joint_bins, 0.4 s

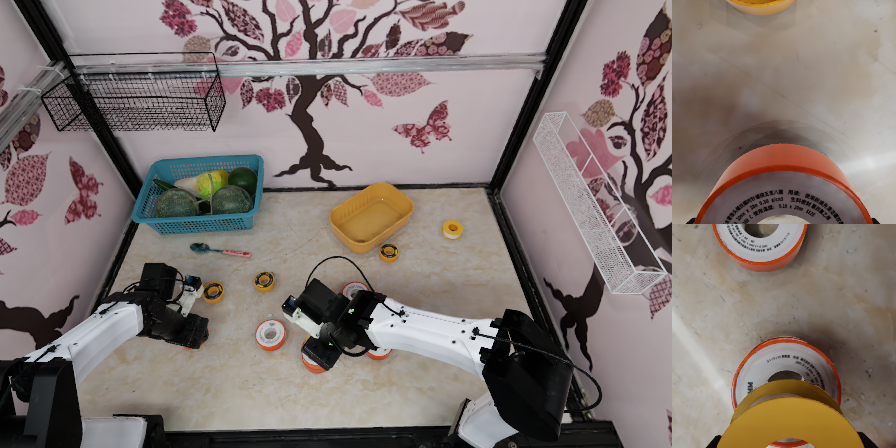R joints 56 87 57 -39 0 0, 187 -23 101, 21 31 -93, 83 -56 0, 57. L joints -1 77 38 -38 4 12, 243 287 47, 23 -7 -97, -24 -97 1, 67. Camera -131 -61 875, 64 0 -76, -2 -100 -2

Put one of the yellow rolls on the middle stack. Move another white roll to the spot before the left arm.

128 128 128 128 127 128 135 128 129 128 129 127 127 177
